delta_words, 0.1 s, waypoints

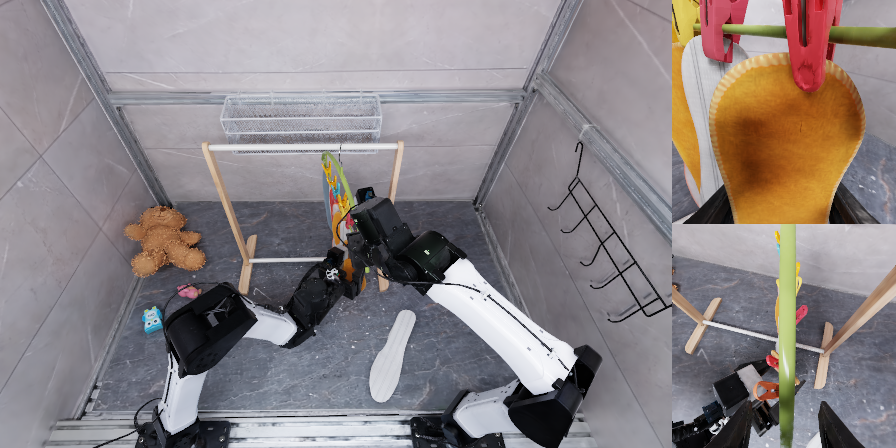R 59 568 448, -21 65 73, 96 0 27, 47. L 48 725 504, 57 1 82, 82 -11 -56, 58. Camera 895, 0 75 66, 100 0 0

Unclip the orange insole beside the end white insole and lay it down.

R down 1 tipaway 0 open 1 L up 3 near 13 tipaway 1 close 4
